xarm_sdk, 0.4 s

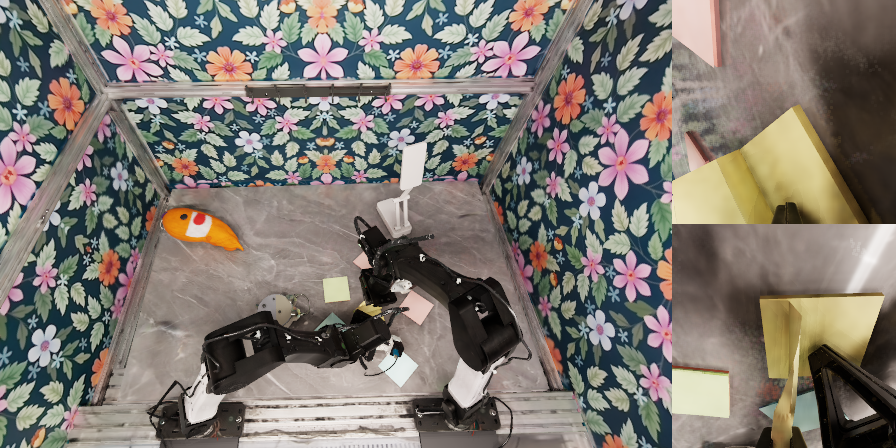R 267 -110 80, -7 24 -97, -96 -26 1, 8. L 234 -112 17, 63 -35 -70, -62 32 -72, 0. Camera -111 -15 988, 57 -1 -82, -2 -100 0
right.set_servo_cartesian([267.0, -109.6, 80.0, 179.5, 14.7, -74.8])
right.set_gripper_position(74)
left.set_servo_cartesian([234.3, -111.5, 16.7, -134.2, -0.9, -118.2])
left.set_gripper_position(0)

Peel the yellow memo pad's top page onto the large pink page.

right.set_servo_cartesian([265.3, -110.5, 120.9, 179.2, 14.8, -74.9])
right.set_gripper_position(0)
left.set_servo_cartesian([230.5, -106.2, 7.6, -135.5, -0.7, -118.6])
